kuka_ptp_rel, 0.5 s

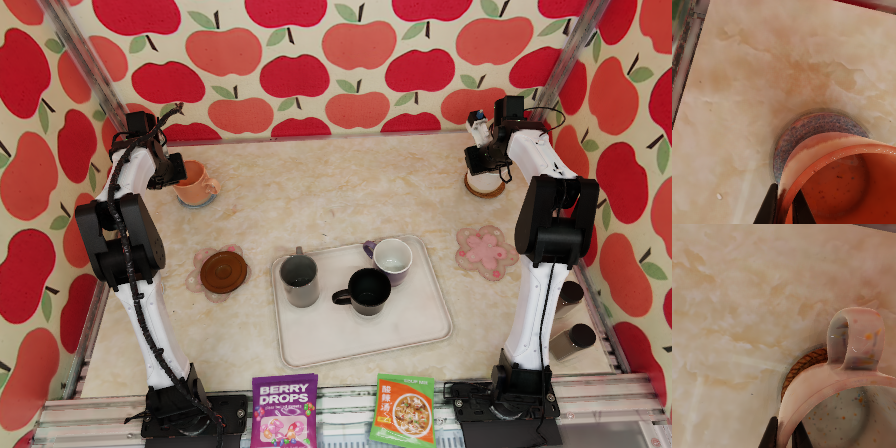R joints -8 130 110 -43 -9 -18, 547 -349 85, 46 9 -88, 21 -98 1, 10. L joints 12 131 113 -43 0 -3, 550 421 83, 46 11 -88, 25 -97 1, 9. Camera -135 20 890, 54 -1 -84, -4 -100 -2

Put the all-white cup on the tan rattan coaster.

R: PTP_REL {A1 -0.13, A2 -0.28, A3 0.54, A4 -1.04, A5 -0.36, A6 0.02}
R: GRIP(0.0)
L: PTP_REL {A1 0.08, A2 -0.03, A3 1.00, A4 -1.36, A5 0.34, A6 -0.25}
L: GRIP(0.0)
